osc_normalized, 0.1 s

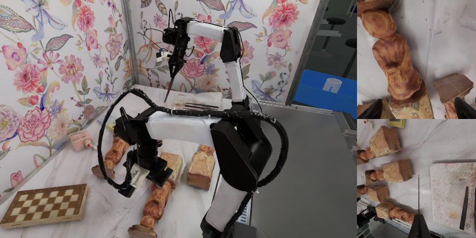R 368 -300 236, 15 46 -88, -11 -87 -47, 2. L 254 229 123, 11 -4 -99, 98 -15 11, 95. Camera 11 595 675, 28 -75 -59, -94 -34 -1

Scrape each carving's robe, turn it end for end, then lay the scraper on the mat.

[0.000, 0.000, 0.000, 0.000, 0.000, 0.000, 1.00, 0.000, -0.021, -0.002, 0.001, 0.000, 0.050, -1.00]
